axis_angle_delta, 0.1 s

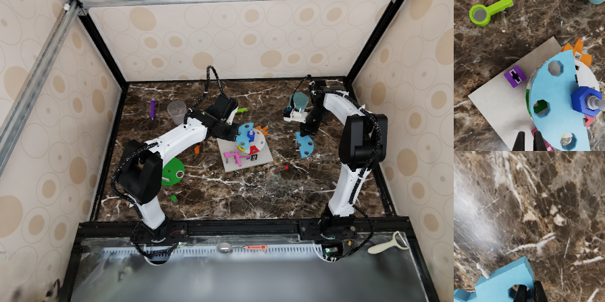R 387 -271 64, 2 13 -99, 89 -45 -4, 8. L 349 32 136, 38 -35 -86, -41 -89 18, 8. Camera -150 43 923, 47 1 -88, -2 -100 -2

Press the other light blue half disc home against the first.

right position: -0.3 3.7 2.8; rotation: 0.13 -0.36 -0.92 7.3; gripper: 0.0
left position: 2.4 0.5 -0.4; rotation: -0.47 -0.88 0.01 10.6; gripper: 0.5
